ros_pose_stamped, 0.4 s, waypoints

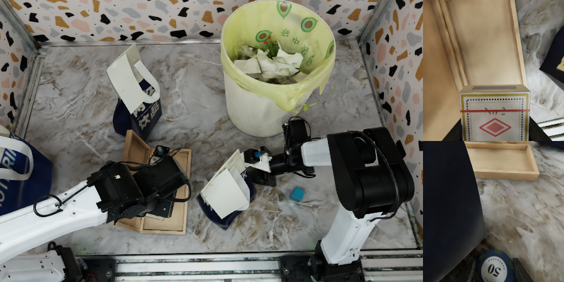R 261 -123 12, -2 87 -49, 100 2 -1, 38. L 165 91 120, 25 -5 -97, -24 -97 -1, 55. Camera -21 -40 843, 42 0 -91, -2 -100 -1
right_pose: {position: {x: 0.2612, y: -0.1232, z: 0.0124}, orientation: {x: -0.605, y: -0.617, z: -0.350, w: 0.362}}
right_gripper: {position: 0.0382}
left_pose: {position: {x: 0.1654, y: 0.0910, z: 0.1195}, orientation: {x: 0.984, y: -0.120, z: 0.127, w: 0.012}}
left_gripper: {position: 0.0549}

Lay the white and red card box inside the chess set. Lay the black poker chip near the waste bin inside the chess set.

right_pose: {position: {x: 0.2582, y: -0.1257, z: 0.0087}, orientation: {x: -0.613, y: -0.618, z: -0.340, w: 0.356}}
right_gripper: {position: 0.0340}
left_pose: {position: {x: 0.1736, y: 0.0790, z: 0.0940}, orientation: {x: 0.981, y: -0.113, z: 0.158, w: 0.022}}
left_gripper: {position: 0.0435}
